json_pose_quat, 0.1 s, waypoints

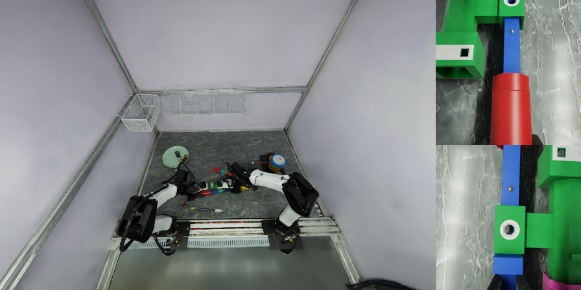R 201 -15 41, -5 50 -87, 100 10 0, 12. L 185 144 28, 5 -69 -72, -99 -11 3, 25. Camera -108 38 889, 62 0 -78, -2 -100 -1
{"right": {"position": [0.201, -0.015, 0.041], "rotation": [0.192, -0.649, -0.716, -0.173], "gripper": 0.012}, "left": {"position": [0.185, 0.144, 0.028], "rotation": [0.261, 0.694, -0.615, 0.268], "gripper": 0.025}}

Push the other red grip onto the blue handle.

{"right": {"position": [0.201, -0.014, 0.042], "rotation": [0.191, -0.644, -0.719, -0.178], "gripper": 0.000}, "left": {"position": [0.185, 0.142, 0.030], "rotation": [0.265, 0.690, -0.615, 0.274], "gripper": 0.000}}
